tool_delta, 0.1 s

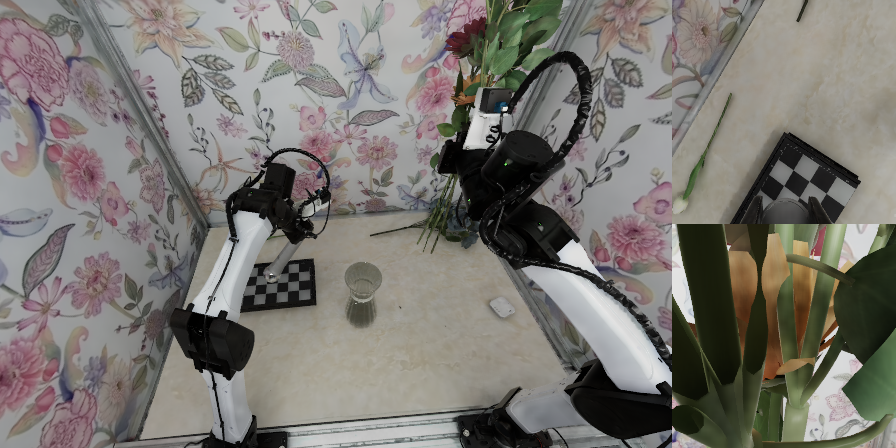R 226 253 483, 7 -17 98, 100 -2 -7, 3. L -99 551 516, 28 83 49, 59 26 -77, 26. Camera 832, -2 72 69, 100 3 0

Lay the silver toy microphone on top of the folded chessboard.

R500500500500500500497 L471502533501481507474
